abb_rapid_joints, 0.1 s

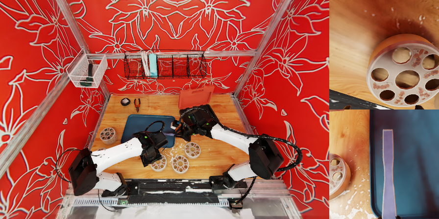R joints 34 83 51 -20 -33 -34, 252 -29 135, 14 75 -64, 98 -19 -1, 12. L joints -57 78 54 -65 0 -79, 120 119 85, 0 -3 -100, 38 -92 3, 59. Camera -143 45 865, 64 -2 -77, -5 -100 -2
T_ROB_R: MoveAbsJ [33.6,82.5,51.4,-19.7,-33.4,-33.7], vmax, fine, tool0;
T_ROB_R: g_MoveTo 12.2;
T_ROB_L: MoveAbsJ [-57.0,78.4,54.1,-64.6,0.4,-79.0], vmax, fine, tool0;
T_ROB_L: g_MoveTo 58.5;

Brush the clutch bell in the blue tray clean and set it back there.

T_ROB_R: MoveAbsJ [32.8,81.6,52.5,-21.0,-35.5,-34.7], vmax, fine, tool0;
T_ROB_R: g_MoveTo 0.0;
T_ROB_L: MoveAbsJ [-57.0,78.7,53.9,-65.4,-0.2,-79.0], vmax, fine, tool0;
T_ROB_L: g_MoveTo 59.7;
